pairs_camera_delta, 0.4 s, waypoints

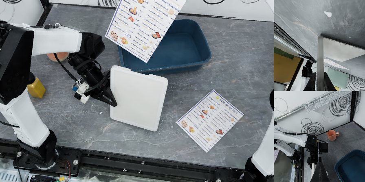R 37 -248 494, -92 4 40, 31 -58 76, 0. L -75 34 713, 56 74 37, 30 -59 75, 13. Camera 708, 0 -53 -85

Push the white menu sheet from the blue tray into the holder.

R: position x=-6 y=+21 z=-7 rotation rx=+0.2 ry=+0.2 rz=+0.9 grip=-1 | L: position x=+0 y=+0 z=+0 grip=-13
